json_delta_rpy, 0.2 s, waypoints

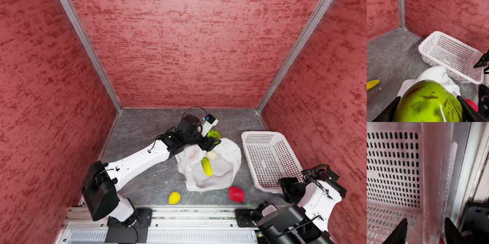R 105 -418 95, 21 1 -98, -98 -3 -21, 45. L 295 -89 267, 33 -84 -43, -86 -45 22, 69. Camera -51 57 799, 63 0 -77, 0 -100 1

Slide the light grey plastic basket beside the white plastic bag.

{"right": {"position": {"x": 0.2, "y": 0.1, "z": 0.1}, "rotation": {"roll": -0.1, "pitch": 0.0, "yaw": 0.1}}, "left": {"position": {"x": 4.3, "y": -22.6, "z": 14.8}, "rotation": {"roll": -3.8, "pitch": -4.1, "yaw": -3.5}, "grip": 0.72}}
